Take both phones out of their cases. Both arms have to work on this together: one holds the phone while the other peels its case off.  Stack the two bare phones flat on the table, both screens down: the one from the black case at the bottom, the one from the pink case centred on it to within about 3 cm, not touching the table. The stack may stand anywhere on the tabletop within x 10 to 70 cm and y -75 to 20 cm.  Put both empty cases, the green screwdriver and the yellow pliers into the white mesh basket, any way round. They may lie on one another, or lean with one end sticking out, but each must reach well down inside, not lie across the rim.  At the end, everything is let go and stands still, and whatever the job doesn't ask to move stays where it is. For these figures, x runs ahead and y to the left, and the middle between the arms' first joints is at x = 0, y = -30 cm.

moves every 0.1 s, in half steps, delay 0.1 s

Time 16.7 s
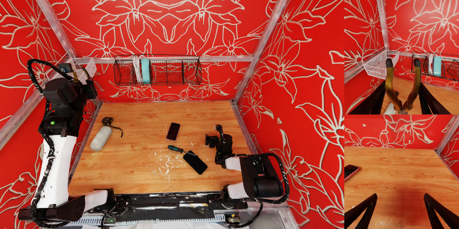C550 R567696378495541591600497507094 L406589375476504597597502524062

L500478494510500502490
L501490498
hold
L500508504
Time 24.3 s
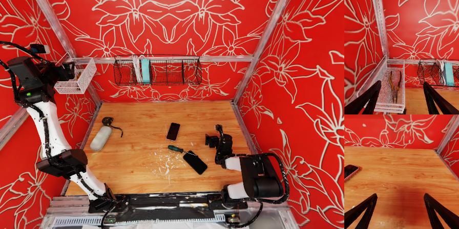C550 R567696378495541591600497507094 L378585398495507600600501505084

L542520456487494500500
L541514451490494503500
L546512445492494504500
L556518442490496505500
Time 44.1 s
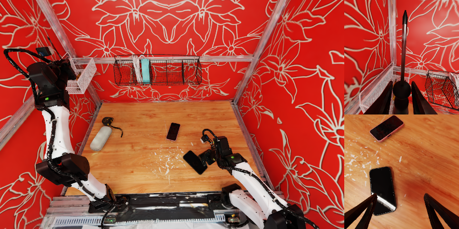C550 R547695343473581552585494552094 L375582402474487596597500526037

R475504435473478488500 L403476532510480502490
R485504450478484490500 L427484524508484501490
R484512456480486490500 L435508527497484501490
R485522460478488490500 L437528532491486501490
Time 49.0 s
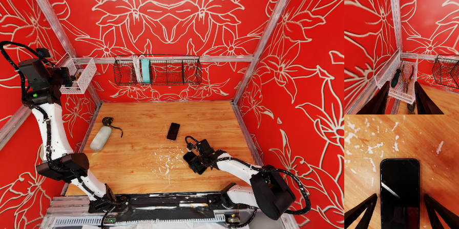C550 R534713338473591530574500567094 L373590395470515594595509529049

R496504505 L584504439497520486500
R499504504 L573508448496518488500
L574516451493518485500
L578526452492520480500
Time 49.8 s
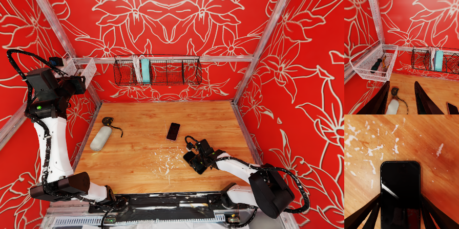C550 R534713339472591531574500567074 L396595384492521597599496509051

R501474498498500499460 L583560473486530457507
R501448498 L580562479486530457500
R496432500499502504490 L578556480489528455506
R488420508500502511490 L576552479491528456500
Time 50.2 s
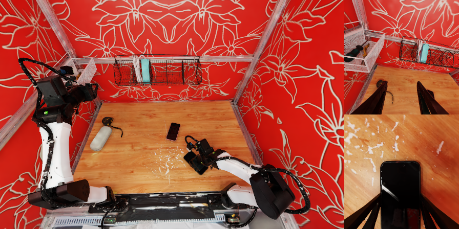C550 R534712337473592529574500567074 L407605382509528595597478497059

R472418517499504525490 L576542479494528457506
R461420518493506536490 L576536479496528458500
R452422521491510548490 L576534479498528459505
R444420524488510555490 L575534481496528458500
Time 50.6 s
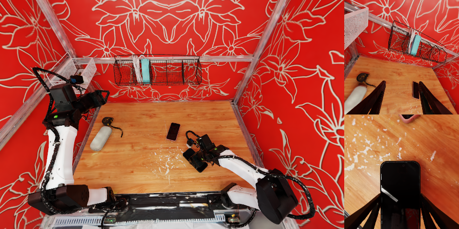C550 R532704339467590527575508566074 L418616381527531591590458488066

R438420524489510558490 L573532480496528458505
R435420527490508560490 L573530480498528459500
R433420531492508561490 L572530480498528459506
R432418534492508561490 L572528478499528457500
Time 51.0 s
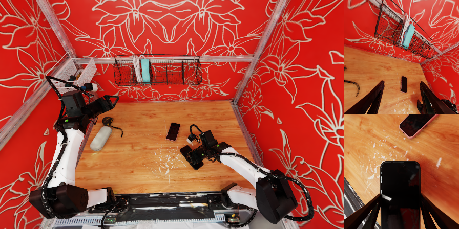C550 R526698340449583523575530559074 L428625381543529585578440481071

R431412536494508562490 L572524480499528457506
R430408538496508563490 L570524479499528457500
R432404539497510565490 L570522479498528459505
R434404540497510565490 L570522479498528459500
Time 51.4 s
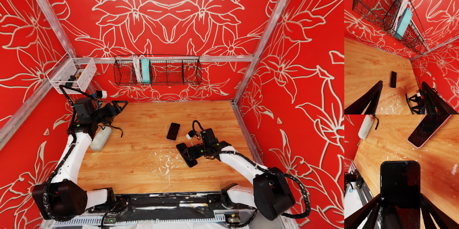C550 R519692343433571521570551551074 L438634380559523578562425476078

R437408537495508564490 L569524481498528459505
R441414532493508564490 L566530482498528459500
R445418529494506562490 L565536486494528457506
R445414529494506562490 L564538488494528457500
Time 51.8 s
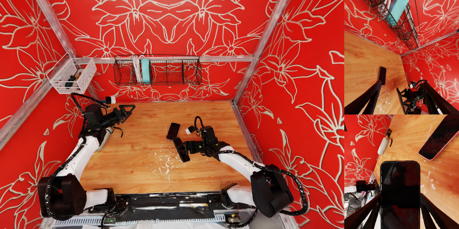C550 R511685347419554523558570542074 L448641379571513569543414472084

R442408530498506563490 L569536485495528456506
R443404528500506564490 L570532483497528456500
R442400525502504565490 L572526478498524459505
R444394524502504565490 L571520475501522462500
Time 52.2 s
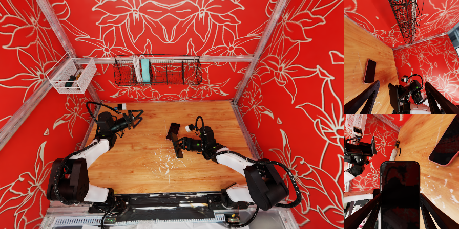C550 R505681351411536526543585530074 L460652379581502558520405475090

R461402520507502550490 L547498477505514474500
R463400518510504548490 L543496477506508479500
R468404518510504547490 L541494477506504483500
R470416517509504544490 L537506480503504486500
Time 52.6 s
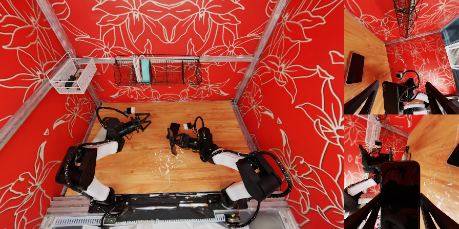C550 R499674354406519528526594524074 L470655376586491550506404474092

R477426515510506538490 L537516482498502493500
R482426513513506535490 L526514486498496495500
R485426512514506531490 L522510487499496497500
R490432511513506528490 L519514488
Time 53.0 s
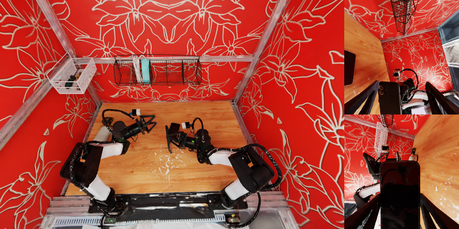C550 R495671355405508530514597520074 L477656374587487548501404472092

R493438508514504525490 L512518492496494499500
R495440509515504523490 L509520493496494499500
R493444506514504520490 L509520493496496500500
R493444506514504520490 L509520493
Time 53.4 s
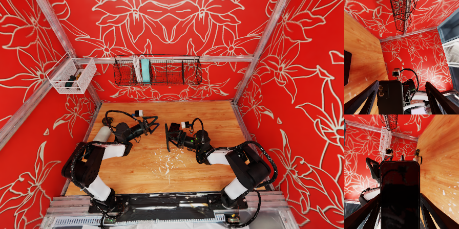C550 R494669356405502531508598519074 L481656372587486548500404472092

R493446506514504520490 L510518491
R495448507515502518490 L505518493
R498450506516502514490 L500518496
R499450504517502513490 L495516496
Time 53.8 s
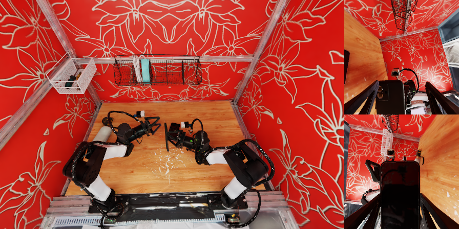C550 R493668357405500532505598517074 L483657372587486548500404473092

R499450504517502513490 L495516496
R499450504517502513490 L496516494
R499452504517502513490 L496516494
R499458504514502509490 L496512494
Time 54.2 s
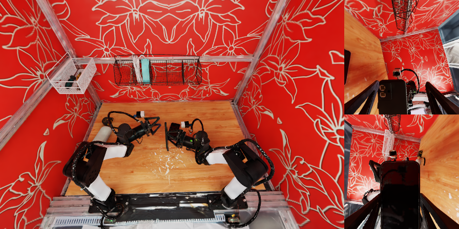C550 R493666357406497533504598519074 L483658372586487549500404473092

R499466502511500506490 L497504497
R499478502507500505490
R500486500
R503492499
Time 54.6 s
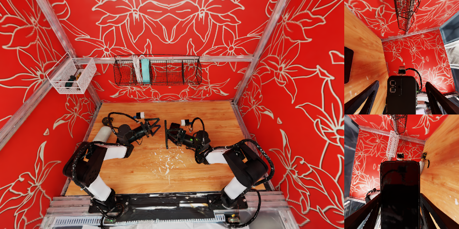C550 R493662357406492533500597524074 L482659371586488549501403474092

hold
hold
hold
hold
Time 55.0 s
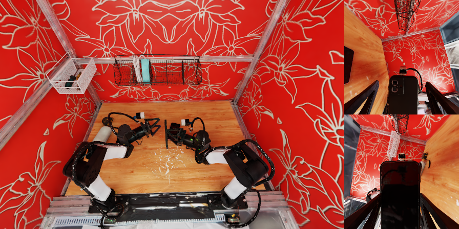C550 R493661357406491533500597525074 L482659371586488549501403474092

L498496499
R500504500 L498496499
R498504499
R498504499
R500504500
R500504500
L518496492
R498504499 L530498488
L530500488
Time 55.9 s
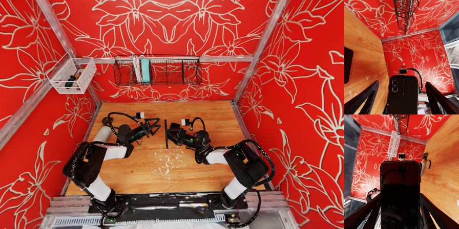C550 R493661357406491533500597525074 L483659371586488549501403474092

L527502491
L521502495
L523502496
L521504495
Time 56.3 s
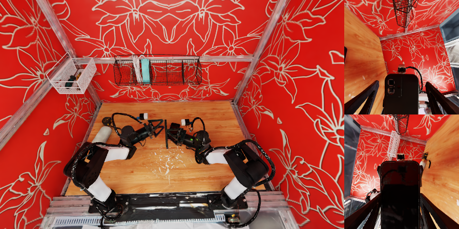C550 R493661357406491533500597524074 L488658368587487548500404473092

L513504499
L511506500
L511508498
L515510493500498500500
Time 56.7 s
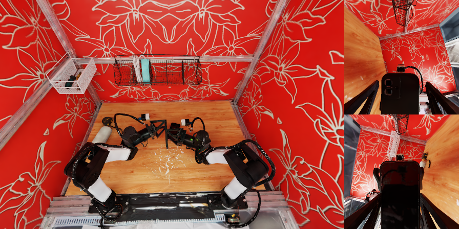C550 R493661357406492533500597524074 L490658367586487549500404473092

L514510492
L508508496
L504504501
L501504503
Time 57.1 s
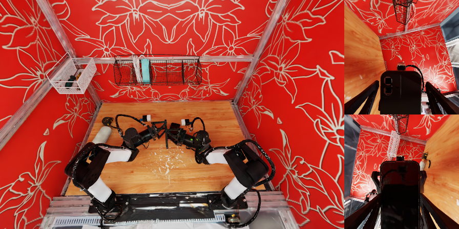C550 R493661357406492533500597524074 L492659366586487549500404473092

L501504503
L502504501
L504506501
L504506501
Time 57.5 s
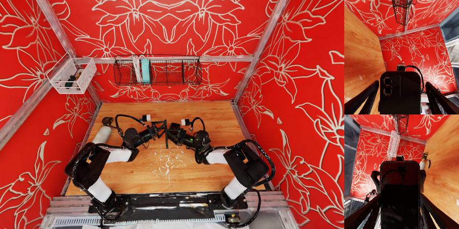C550 R493661357406492533500597524074 L492659366586486549500404472092

L501506503
L501508503497500501460
L501508503497500501460
R501504503 L501504503498502499460
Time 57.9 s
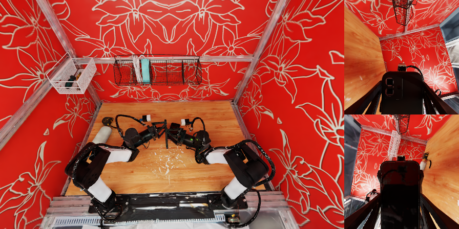C550 R493661357406491532499597525074 L492659366586486550501404473075

R502504501 L501504503500502500460
R500504500 L502502501500502500460
L500500500499502502460
hold
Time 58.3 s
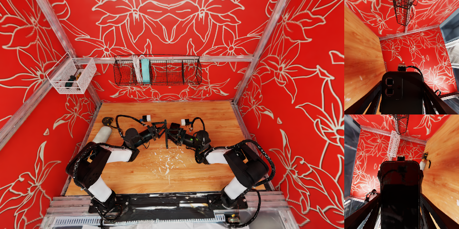C550 R493661357406492533500597524074 L492659367586486550500404473074

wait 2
L503500497
hold
R500502500500500500521
R502502501500500500521
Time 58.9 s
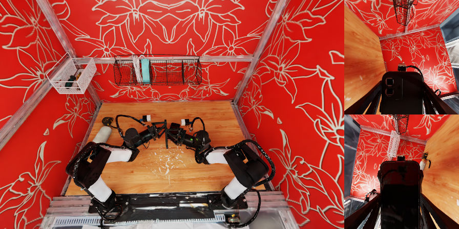C550 R493661357406492533500597524075 L492659366586486550500404473074

R500502500500500500518
L497486501504498495490
L497482501504498495490
L497482503504498495490
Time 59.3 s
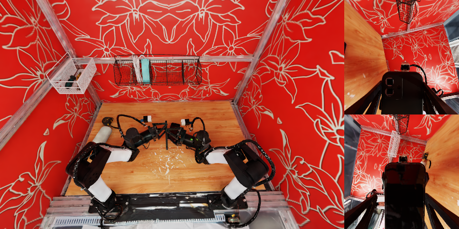C550 R493661357406491533499597525093 L493662366587490548503403475074

L497484503504498495490
L497484501504498495490
R529508490 L497484501504498495490
R556512480 L497484501502498494490
R558512477 L497486501504498495490
R561514474507498494500 L490490492505500498490
R556516470514492490500 L481498487506502500490
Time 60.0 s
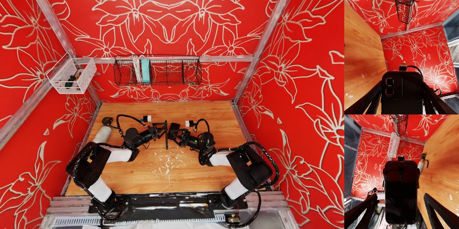C550 R499662356406491534500597525093 L493660366587488548502404474074

R561534467527490480500 L491510478516508508490
R557546466535486475500 L500524470527514514490
R550548463541482470500 L515532465535520521490
R544552461542480468500 L523542466538524525490
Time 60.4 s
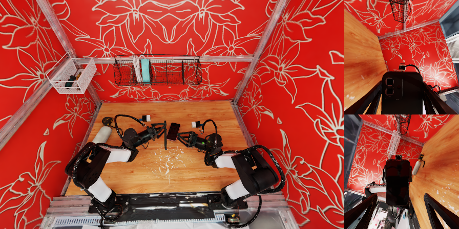C550 R509665353405494530506593536093 L492659364588485545502406465074

R542554460542480467500 L526554469536524528490
R542558462542480467500 L529556472536524528490
R542564462538482465500 L531548473539524527490
R542570460536482466500 L532544476540524525490
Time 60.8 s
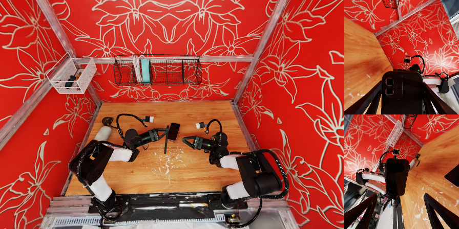C550 R516669351403502524516580558093 L495663360594488533507415448074

R542570460536482466500 L535548475539524527490
R544570461533480468500 L536556473536526528490
R544566463533480468500 L536562473534526530490
R542560460535480470500 L533566474531524531490
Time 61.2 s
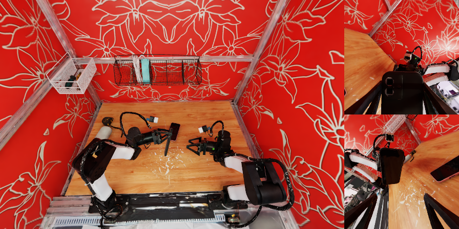C550 R523677348403513521524563574093 L499665357597491520508430429074

R543560454534478472500 L533568474531524533490
R541562447532478471500 L532568471531524533490
R542560445529478472500 L531568473531526533490
R542558443529478472500 L528568470531526531490
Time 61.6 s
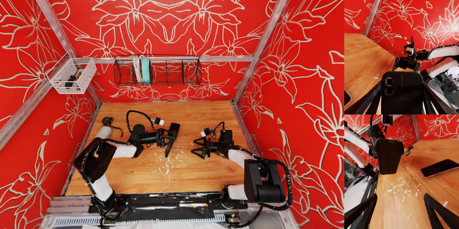C550 R530684347405525519528540588093 L504669354600500510508446416074

R542556443529478472500 L529568468531526531490
R542552445529478472500 L528570465529526530490
R537550447529480474500 L526570465529526532490
R531550450525482477500 L524568464529528532490
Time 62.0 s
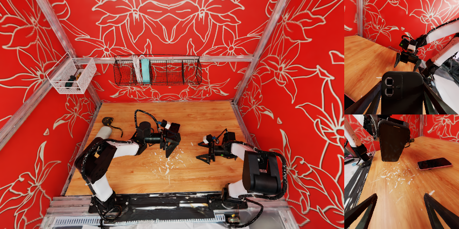C550 R537692344408535518525516595093 L509673352599510501505465407074

R517550455520484482500 L524568464531528533490
R507556458511486487500 L522570463531528533490
R489562462501490492500 L523578462532528535490
R480564469495494496500 L521588461531528537490
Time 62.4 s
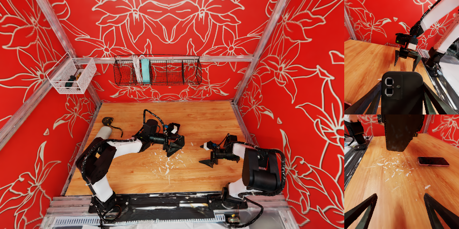C550 R541699342412543519519497598093 L514676349597522493496485401074

R470564476492498499500 L515592465525524535490
R466564483489500502500 L509592469519520530490
R475544487486502503500 L501596475511514523490
R487524489486504503500 L496598482502510518490
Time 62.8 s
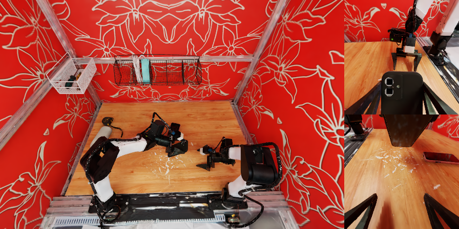C550 R537708340412545517516494598093 L518683346593535489488501401074

R494508487488504504500 L507596481497508514490
R495508479483502505500 L517594478494508511490
R494510470481500506500 L515574476493508508490
R494510466479500505500 L513568475493506506490
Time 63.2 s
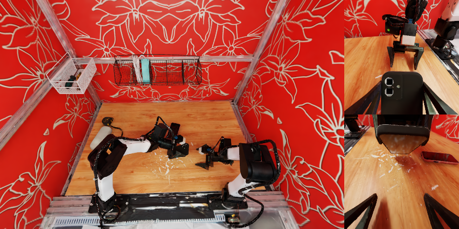C550 R537709343413544520518491598093 L520693345591539488486503401074

R495510468479500505500 L512560479494504504490
R494506476483500505500 L511562481494504504490
R497500486490500505500 L503562480491504507490
R496498492 L497564480488504508490
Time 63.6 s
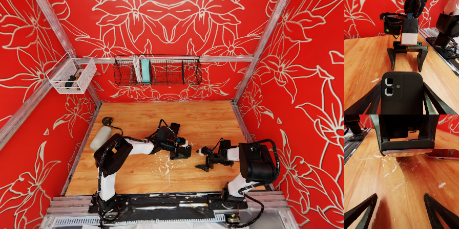C550 R536710340412545517518498598093 L524696345592538488485506401074

R498498495 L494564481488502510490
L494566481488502510490
L493570478487502512490
R499496502 L491570479487502512490
